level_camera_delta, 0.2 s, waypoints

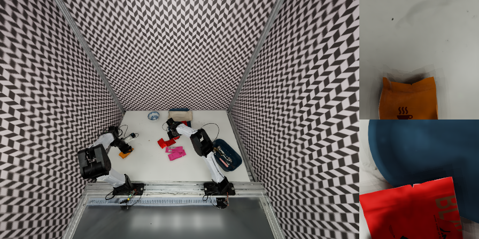R -60 885 535, -13 94 30, 91 -1 41, 71. L -429 841 393, 15 98 14, 73 -1 -68, 78. Camera 899, -1 78 63, 100 1 0

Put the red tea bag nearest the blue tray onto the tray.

R502501501499500500460 L500500500500500500501
